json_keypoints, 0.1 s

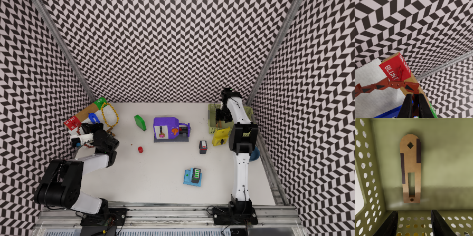R 510 -323 79, 14 -2 -99, -13 -99 0, 46. L 353 417 250, 51 86 10, 34 -30 89, 8. Camera -111 -40 878, 63 0 -78, -1 -100 0
{"right": {"points": [493.8, -320.8, 197.9, 514.4, -290.4, 78.9, 505.9, -356.3, 79.1]}, "left": {"points": [292.3, 314.3, 238.8, 358.0, 412.8, 262.7, 348.5, 421.2, 237.8]}}

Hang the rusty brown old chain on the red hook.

{"right": {"points": [493.8, -321.0, 197.8, 514.1, -290.8, 78.9, 505.8, -355.8, 79.0]}, "left": {"points": [292.4, 323.2, 250.0, 351.7, 425.0, 274.9, 345.9, 430.9, 256.7]}}
